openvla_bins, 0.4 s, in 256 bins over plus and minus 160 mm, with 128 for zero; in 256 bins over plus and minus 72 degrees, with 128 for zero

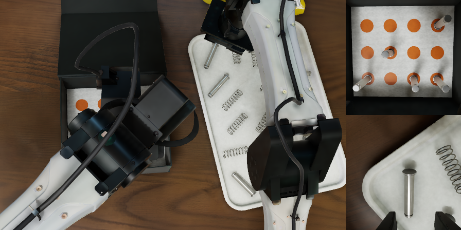R 96 -146 875, -12 15 98, 92 39 5, 28. L -82 23 703, -13 -12 98, 99 -3 13, 74. Camera 872, 11 -24 -96

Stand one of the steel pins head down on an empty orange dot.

128 128 128 128 128 128 76 128 128 128 128 128 128 207
